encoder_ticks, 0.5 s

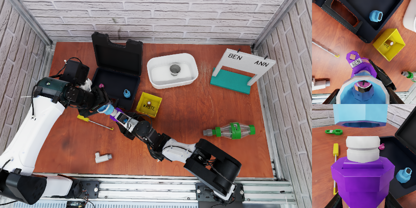R joints 56 111 48 44 2 -7, 291 116 100, 56 76 -34, 83 -55 13, 46. L joints -13 93 89 -74 17 -44, 313 175 204, 12 -34 -93, 45 -82 36, 61. Camera 67 -30 911, 34 0 -94, 2 -100 1
2689,3317,2598,2550,2075,1963,46,1896,3101,3060,1210,2244,1544,61

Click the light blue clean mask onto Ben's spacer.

2689,3317,2598,2550,2075,1963,1,1892,3094,3040,1230,2247,1545,21
